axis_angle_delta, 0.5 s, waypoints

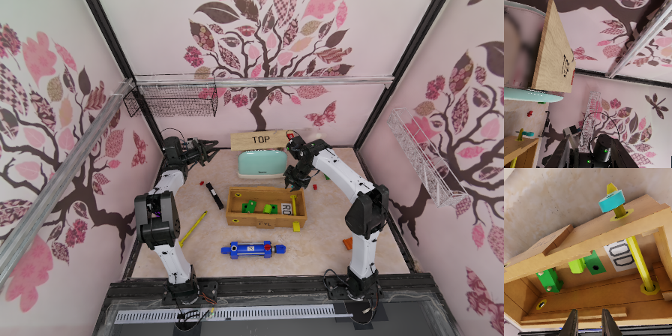R 350 -92 170, 1 26 -97, -52 -82 -22, 20. L 505 218 272, 57 -82 -9, 16 1 99, 33. Camera -128 71 888, 64 -1 -77, -2 -100 -1

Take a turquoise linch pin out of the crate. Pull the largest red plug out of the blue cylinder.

right position: 4.3 -4.2 -1.6; rotation: 0.18 0.47 -0.86 38.6; gripper: 2.1
left position: -12.2 -14.1 -6.5; rotation: 0.67 0.72 -0.16 29.6; gripper: 3.4
